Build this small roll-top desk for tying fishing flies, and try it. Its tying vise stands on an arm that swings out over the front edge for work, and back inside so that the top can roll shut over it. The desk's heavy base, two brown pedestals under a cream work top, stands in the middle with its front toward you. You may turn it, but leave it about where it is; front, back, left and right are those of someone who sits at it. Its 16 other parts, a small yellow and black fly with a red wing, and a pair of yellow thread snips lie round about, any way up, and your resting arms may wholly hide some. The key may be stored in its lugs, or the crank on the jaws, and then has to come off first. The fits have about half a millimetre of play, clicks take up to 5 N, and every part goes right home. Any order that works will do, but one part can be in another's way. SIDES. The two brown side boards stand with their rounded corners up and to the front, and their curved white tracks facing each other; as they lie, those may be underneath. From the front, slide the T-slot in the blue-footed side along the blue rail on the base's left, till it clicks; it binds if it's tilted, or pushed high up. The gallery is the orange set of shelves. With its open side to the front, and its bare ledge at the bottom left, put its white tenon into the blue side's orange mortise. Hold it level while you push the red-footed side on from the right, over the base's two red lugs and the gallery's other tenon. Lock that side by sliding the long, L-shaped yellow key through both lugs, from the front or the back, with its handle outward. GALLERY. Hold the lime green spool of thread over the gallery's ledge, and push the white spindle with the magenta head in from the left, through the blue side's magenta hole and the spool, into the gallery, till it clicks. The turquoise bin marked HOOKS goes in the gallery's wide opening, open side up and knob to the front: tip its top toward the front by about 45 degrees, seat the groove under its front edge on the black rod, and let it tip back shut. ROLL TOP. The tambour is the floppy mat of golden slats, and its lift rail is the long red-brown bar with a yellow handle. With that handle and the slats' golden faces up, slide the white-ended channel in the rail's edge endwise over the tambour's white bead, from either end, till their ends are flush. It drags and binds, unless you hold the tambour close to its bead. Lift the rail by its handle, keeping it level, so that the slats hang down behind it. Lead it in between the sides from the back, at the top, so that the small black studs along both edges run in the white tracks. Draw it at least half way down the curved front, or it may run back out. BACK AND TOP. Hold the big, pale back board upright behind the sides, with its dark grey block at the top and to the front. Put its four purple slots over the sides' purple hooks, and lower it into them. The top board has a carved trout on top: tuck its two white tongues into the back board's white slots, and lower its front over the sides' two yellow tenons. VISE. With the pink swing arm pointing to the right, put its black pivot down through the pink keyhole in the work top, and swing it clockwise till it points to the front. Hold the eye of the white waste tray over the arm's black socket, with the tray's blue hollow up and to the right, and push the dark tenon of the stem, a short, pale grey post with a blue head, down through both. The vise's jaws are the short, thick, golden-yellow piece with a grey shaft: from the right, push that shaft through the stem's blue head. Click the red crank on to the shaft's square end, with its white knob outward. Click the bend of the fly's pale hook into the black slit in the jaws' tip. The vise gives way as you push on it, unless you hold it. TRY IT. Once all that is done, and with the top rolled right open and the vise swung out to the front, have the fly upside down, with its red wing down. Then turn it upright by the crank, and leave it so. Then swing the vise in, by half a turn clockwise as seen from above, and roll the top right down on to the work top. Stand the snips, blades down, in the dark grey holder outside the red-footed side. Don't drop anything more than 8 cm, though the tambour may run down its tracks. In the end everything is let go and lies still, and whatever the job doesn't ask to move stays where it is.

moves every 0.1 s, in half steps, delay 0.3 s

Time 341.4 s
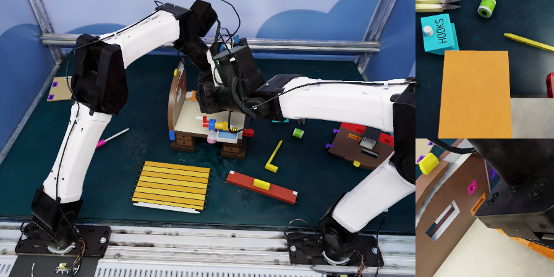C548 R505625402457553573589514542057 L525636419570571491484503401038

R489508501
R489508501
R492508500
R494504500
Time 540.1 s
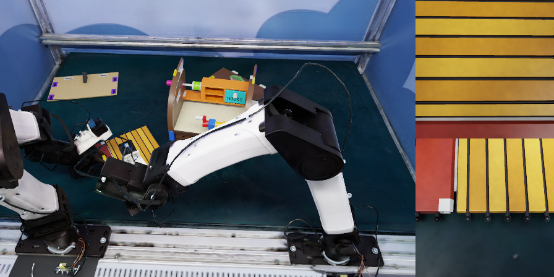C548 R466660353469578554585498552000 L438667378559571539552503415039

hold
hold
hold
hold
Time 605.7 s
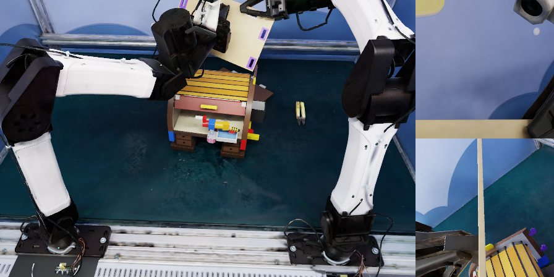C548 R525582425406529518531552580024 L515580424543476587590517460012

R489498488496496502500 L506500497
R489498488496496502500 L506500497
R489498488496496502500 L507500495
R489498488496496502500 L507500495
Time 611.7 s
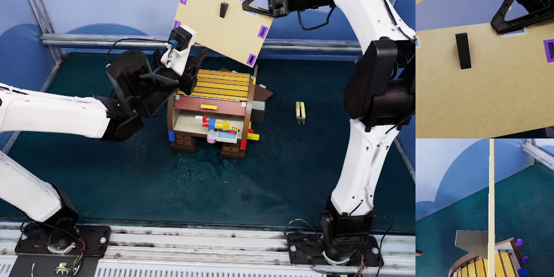C548 R525580425406528520528532590004 L500594403556481581581535452033

R517442445538484502497 L421538537523496526500
R514446448536484502497 L425538538521494524500
R516444447537484504497 L424548539520494526500
R516444447538484502497 L425554538520496529500
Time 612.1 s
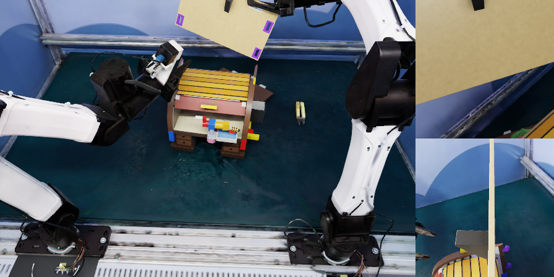C548 R528576424406526521525514596004 L490602407560484578573550454033

R514448448536484502497 L424548536520494526500
R516444447537484501497 L422550535520494529500
R516444444538484502497 L422550535521496530500
R514450445533486503497 L424546534521494527500
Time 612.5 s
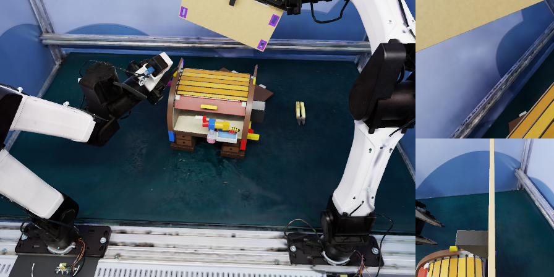C548 R530572422405524522521495598004 L482610412565487575563564457033

R517452445537486501497 L425550535520494529500
R521450447543486501497 L427552536521494530500
R526444445548486500497 L429550546521494530500
R527440443552488499497 L433548556520492529500
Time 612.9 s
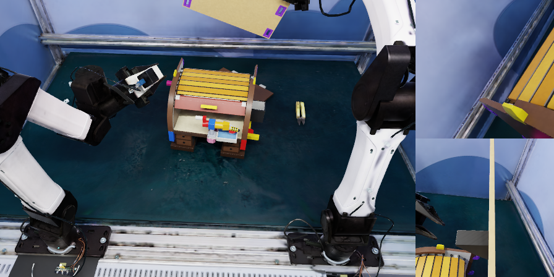C548 R533567420405522523517475595004 L475619417569492572551577460033

R530434443554490500497 L457528572521492524500
R530436443552492499497 L473514581521492519500
R522446449540492501497 L475504566516488512500
R524454462531500504497 L467502546510486507500
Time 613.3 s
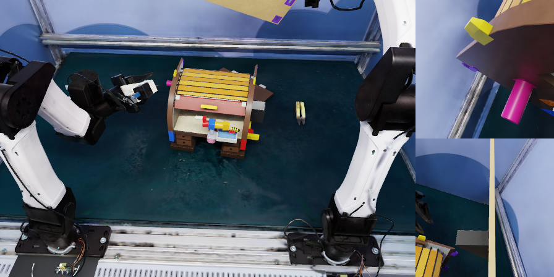C548 R538563419405519526514453587004 L470629422573499569537586463033

R527460473524506506497 L460500526504484501500
R532464480520510507497 L460500523503482500500
R522460482516506506497 L459500525501482499500
R515468489506506508497 L459500525501482499500
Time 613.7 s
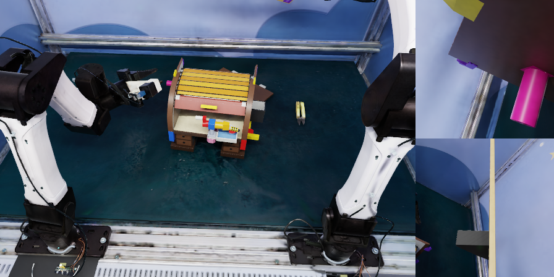C548 R543557416406514532515434573004 L472631428575498566529591469033

R512478495498508509497 L459500525500482497500
R515490498491510510497 L463500523500482497500
R515488498491512510497 L471498517500486497500
R515488498491512510497 L483498509500492497500
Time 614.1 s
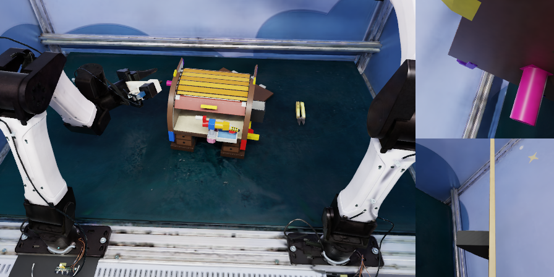C548 R546553416408510538520428566004 L471631429575498566529591470033

R515486498491512510497 L492500506
R515486498490512508497
R510488495492510506497
R507492490493506505497
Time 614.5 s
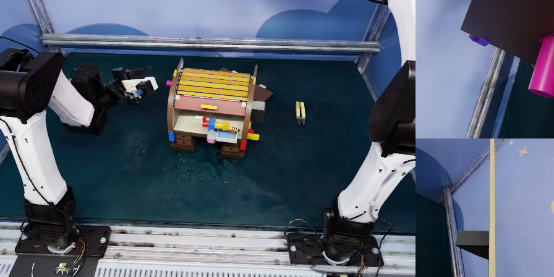C548 R549553418409507542526431567004 L467630431571497571531591473033

R504494487493504505497
R504496487492504503497
R502496486493504502497
R502496486493502502497
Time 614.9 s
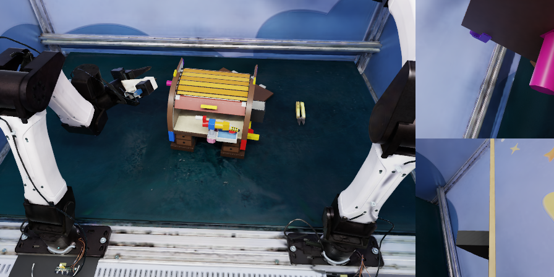C548 R550552419411505545530432567004 L467631431570497571532591472033

R502498486493502502497
R502500491493502502497
R501504496
R501508501
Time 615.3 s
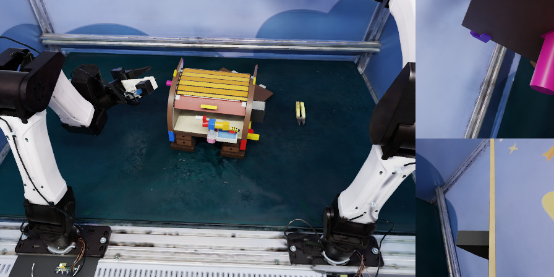C548 R550551419411505546531432567004 L467631431570497571532591472033

R502506504
R500504503
R500504503
hold
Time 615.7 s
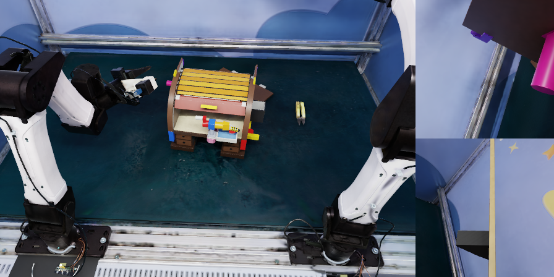C548 R550551417411505546532434568004 L467631432570497571532591472033

hold
hold
R508504524493508507497
R515508546482520516497
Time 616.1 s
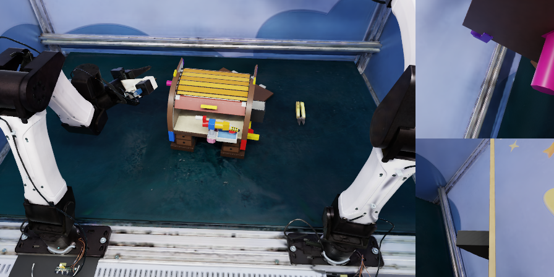C548 R550551418411505546532435569004 L467631432570497571532591472033

R518520570475526518497
R517524583473530518497
R512524579478524515497
R503536581481518507497
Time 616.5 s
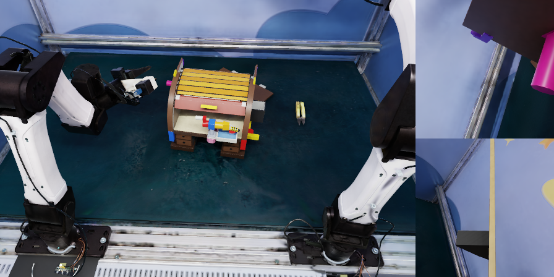C548 R552553422415505552540442571004 L467631432570497571532591472033

R491542578486512498497
R483544579488510492497
R484532556492506490497
R481538548496500483497
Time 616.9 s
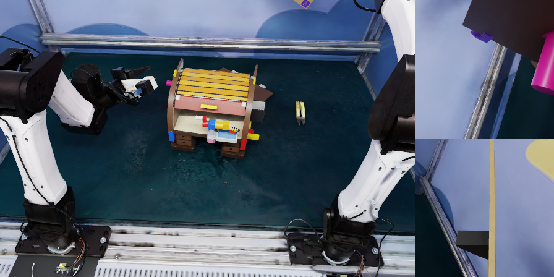C548 R554560434421508560551454573004 L467631432570497571532591472033

R477544546499496477497
R469554553500492470497
R472550540499492477497
R469562531499486475497
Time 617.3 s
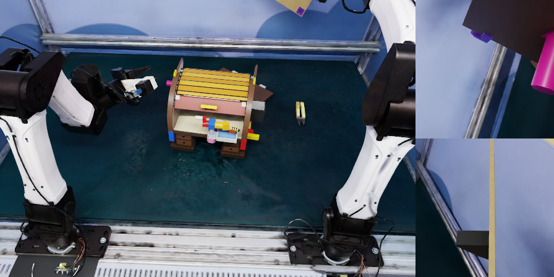C548 R553566442423515562551457574004 L467631432570497571532591472033

R465566527499482472497
R459560528500478470497
R454576518494474473497
R456590506489474476497
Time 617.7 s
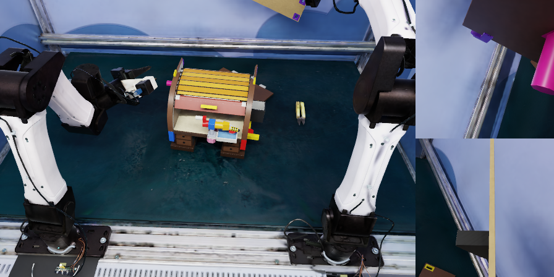C548 R550576449423527558542453578004 L467631432570497571532591472033

R456598501485472478497
R459598495481474483497
R458598489478474488497
R461600481474476490497
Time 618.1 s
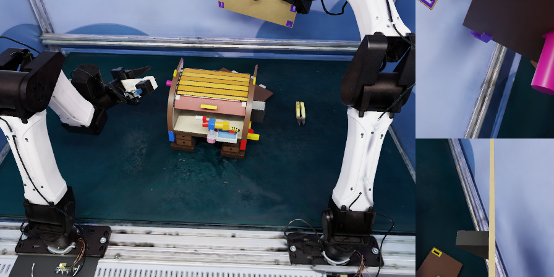C548 R544588453422539548528453584004 L467631432570497571532591472033

R469570483481480494497
R464566481480480498497
R456566474477480501497
R449574473473480503497
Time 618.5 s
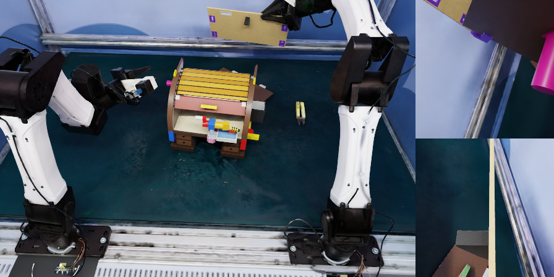C548 R540602452421550536518463591004 L467631432570497571532591472033

R428556467468484509497
R416538462464488516497
R426518466470492516497
R439520469467496519497
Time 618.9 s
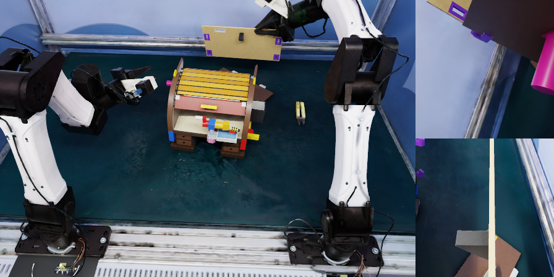C548 R536611449420554526512473596004 L467631432570497571532591472033

R455514475470500519497
R461516475468500517497
R466498472480498517497
R467482468491496516497
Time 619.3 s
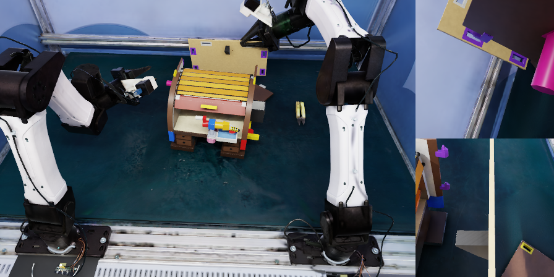C548 R527617445418555517512488599004 L467631432570497571532591472033

R470478470495494514497
R473462470504492514497
R475452474509492514497
R476456467508492512497
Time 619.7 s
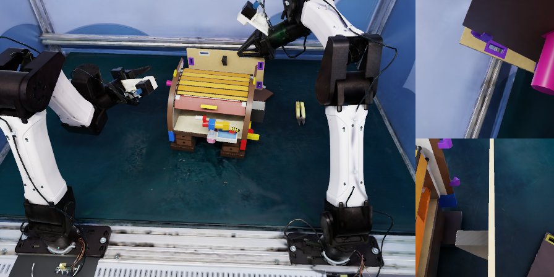C548 R526624443418556512516503599004 L467631432570497571532591472033

R473458467505492512497
R473462467505492512497
R474464472505492512497
R478466477505492512497
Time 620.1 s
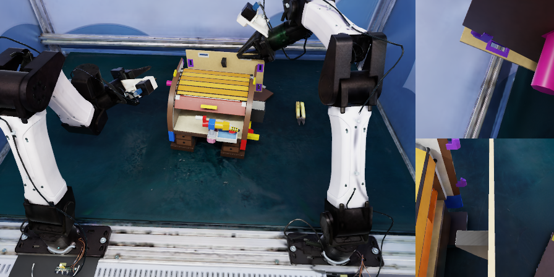C548 R526623441418555513517502599004 L467631432570497571532591472033

R478464483506492511497
R478466486506490511497
R478468483503490511497
R478468483503490511497
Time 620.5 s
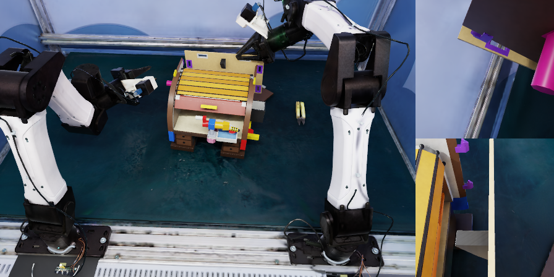C548 R525622439417555513517502599004 L467631432570497571532591472033

R481470485505492510497
R487474488503494508497
R495480493503496506497
R499492499
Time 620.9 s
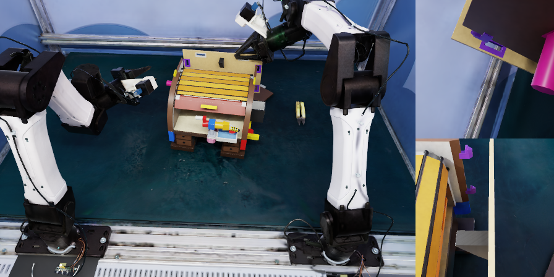C548 R523621438416553512515502599004 L467631432570497571532591472033

hold
R503504503
R503504503
R503504503
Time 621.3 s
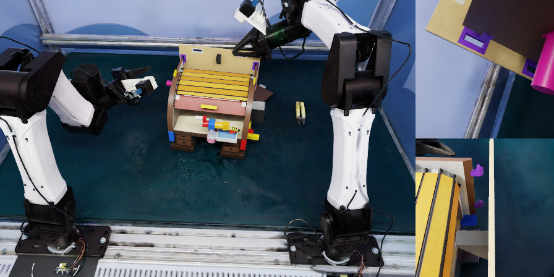C548 R522618436414550511513501599004 L467631432570497571532591472033

R502504504
R502504504
R502506504
R503508503
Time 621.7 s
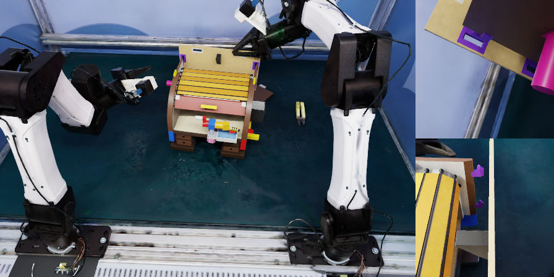C548 R522617436414550511513500599004 L467631432570497571532591472033

R501510501
R500510503
R503508500
R507506498496502499497
R506506497
R503506497
R503506500
R503506500
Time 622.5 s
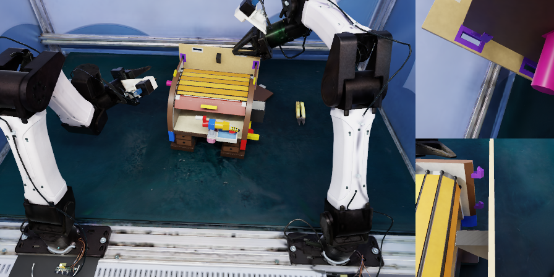C548 R522617436414550511513500599004 L467631432570497571532591472033

R503504500
R503504500
R503504500
R503504500
R503504500
R503504500
R503504500
R503504500
R503504500
R503506500
R506510500
R504510498
R503506497
R498500496
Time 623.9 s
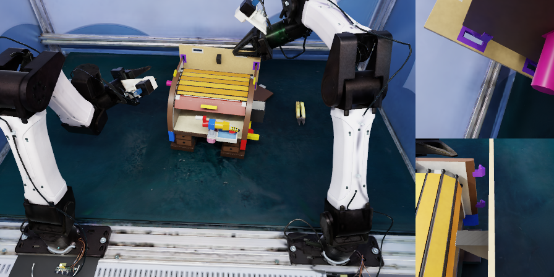C548 R522618436414550510513502599004 L467631432570497571532591472033

R495494493
R494490489
R494484486
R493480483
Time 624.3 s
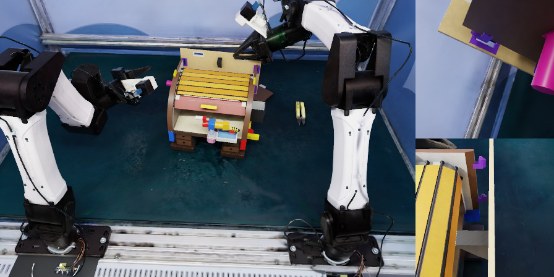C548 R523620436414551510513503599004 L467631432570497571532591472033

R493476483
R495476482
R493474481
R493476481
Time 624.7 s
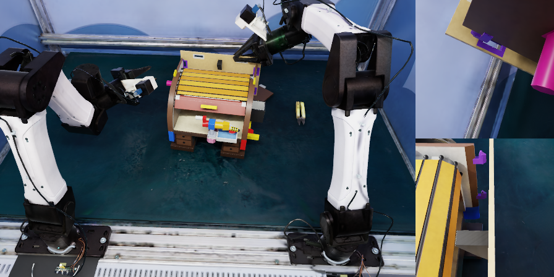C548 R523622436414551510513502599004 L467631432570497571532591472033

R495476482
R493476483
R493476483
R493476483
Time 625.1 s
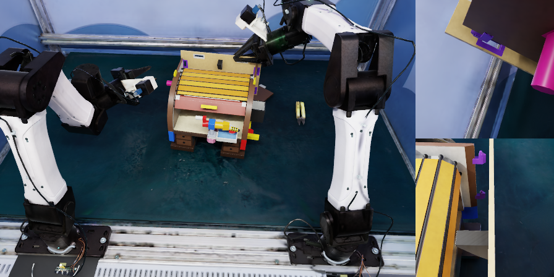C548 R523621435414551512513500599004 L467631432570497571532591472033

R493478483
R493482483
R492490485
R492498485494498503497
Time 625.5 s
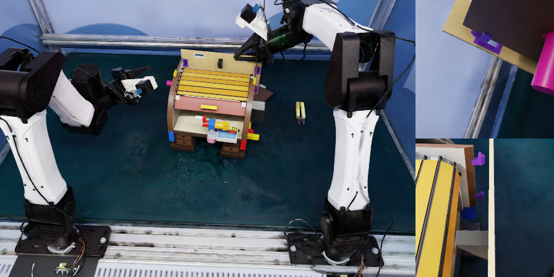C548 R523620435415551513514499599004 L467631432570497571532591472033

R491502486493498502497
R492502488493498502497
R492502488492498503497
R492502488492498503497
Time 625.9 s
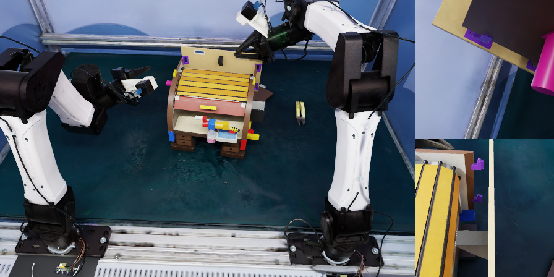C548 R523618435415551514515496599004 L467631432570497571532591472033

R492502488492498503497
R494502489492498503497
R494502489492498503497
R494502489492498503497
R494502489492498503497
R494502489492498503497
R492502490490498502497
R493502496490498502497
R490500499490498502497
R487500502489496503497
R488504505492496503497
R488514505492496503497
